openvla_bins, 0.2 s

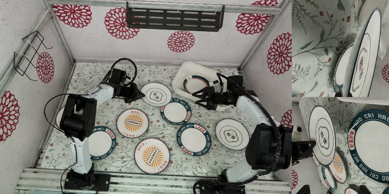R 253 7 883, -76 0 65, 46 70 54, 49. L -20 -7 969, 79 18 58, 55 -60 -57, 4. Camera 900, 2 -56 -83

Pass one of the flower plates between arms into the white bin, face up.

126 128 128 130 124 128 136 139 132 126 129 132 131 0
